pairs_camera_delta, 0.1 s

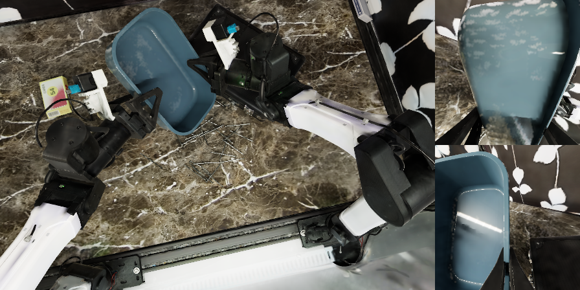R -54 -185 628, -92 -29 28, 39 -75 53, 5. L -143 -101 569, 52 -76 40, 68 8 -72, 66. Camera 747, 1 -19 -98

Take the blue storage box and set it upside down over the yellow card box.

R: grip=+25 | L: position x=+2 y=+1 z=-1 rotation rx=+0.0 ry=+0.2 rz=+0.7 grip=-7
